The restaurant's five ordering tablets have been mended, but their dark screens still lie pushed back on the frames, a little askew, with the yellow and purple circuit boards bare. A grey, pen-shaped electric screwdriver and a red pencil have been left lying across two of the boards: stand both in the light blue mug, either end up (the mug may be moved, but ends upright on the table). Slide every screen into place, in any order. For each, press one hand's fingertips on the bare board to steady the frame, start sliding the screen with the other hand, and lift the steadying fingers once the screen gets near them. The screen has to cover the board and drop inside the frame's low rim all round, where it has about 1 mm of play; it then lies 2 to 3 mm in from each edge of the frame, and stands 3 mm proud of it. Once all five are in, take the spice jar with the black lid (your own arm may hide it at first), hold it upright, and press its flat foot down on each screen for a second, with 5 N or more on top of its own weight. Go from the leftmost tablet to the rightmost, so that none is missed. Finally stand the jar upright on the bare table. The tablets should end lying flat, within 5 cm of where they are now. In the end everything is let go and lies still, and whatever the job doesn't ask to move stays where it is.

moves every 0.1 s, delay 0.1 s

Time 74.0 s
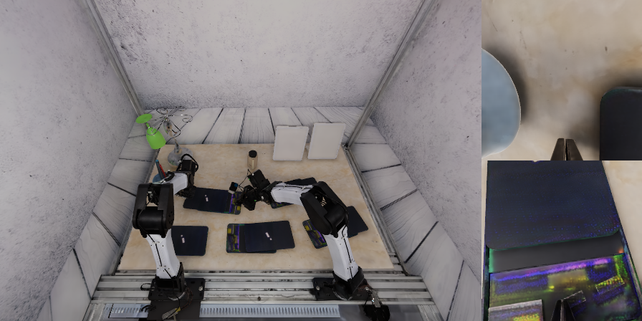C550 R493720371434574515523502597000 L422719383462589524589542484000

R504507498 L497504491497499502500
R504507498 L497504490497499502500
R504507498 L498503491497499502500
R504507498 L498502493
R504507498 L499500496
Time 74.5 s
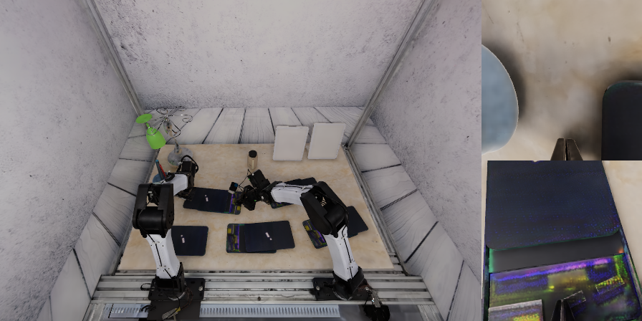C550 R493720371434574515523502597000 L421720382461589523589543483000

R504507498 L500500497
R504507498 L503500498499499496500
R504507498 L506500498499499492500
R504507498 L510500498498500486500
R504507498 L515499500498500481500
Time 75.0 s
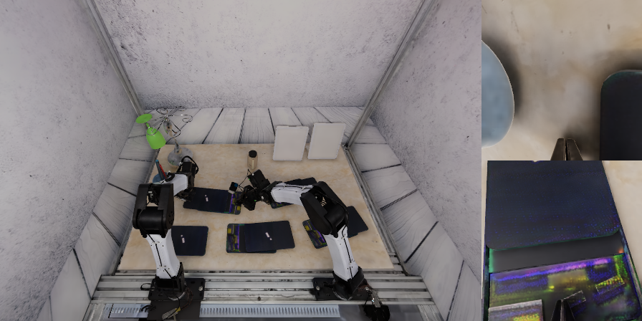C550 R493720371434574515523502597000 L421721381461590521589542483000

R504507498 L518497502499500482500
R504507498 L520497501500500484500
R504507498 L523497501501501491500
R504507498 L526497500501501495500
R504507498 L528497499501501498500
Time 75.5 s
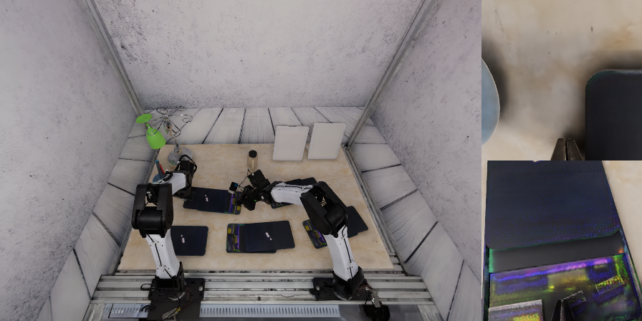C550 R493720371434574515523502597000 L424721380470594519593533484000

R504507498 L529497498501501500500
R499494503502500501500 L522497498502500502500
R494480509506500504500 L514497498502499504500
R489467514509500507500 L508497498502499505500
R490467514509500507500 L505497499501499503500
